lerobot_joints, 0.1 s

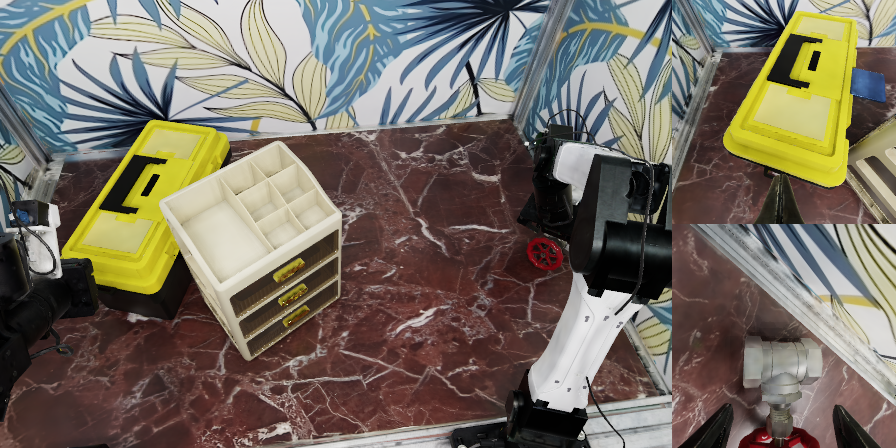R joints -20 109 75 -44 22 27, 342 -494 57, 2 -42 -91, -76 -60 26, 72. L joints -1 39 44 -39 0 -1, 257 299 235, 82 -1 -57, -2 -100 0, 0. Camera -120 -7 774, 60 -8 -80, -13 -99 0
{"right_j1.pos": -20.1, "right_j2.pos": 109.4, "right_j3.pos": 74.5, "right_j4.pos": -44.0, "right_j5.pos": 22.1, "right_j6.pos": 27.3, "right_grip.pos": 76, "left_j1.pos": -1.2, "left_j2.pos": 39.0, "left_j3.pos": 43.7, "left_j4.pos": -38.6, "left_j5.pos": -0.3, "left_j6.pos": -0.8, "left_grip.pos": 0}

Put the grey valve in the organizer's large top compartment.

{"right_j1.pos": -20.2, "right_j2.pos": 110.5, "right_j3.pos": 70.7, "right_j4.pos": -38.4, "right_j5.pos": 22.4, "right_j6.pos": 26.8, "right_grip.pos": 76, "left_j1.pos": -1.2, "left_j2.pos": 39.0, "left_j3.pos": 43.7, "left_j4.pos": -38.7, "left_j5.pos": -0.3, "left_j6.pos": -0.8, "left_grip.pos": 0}
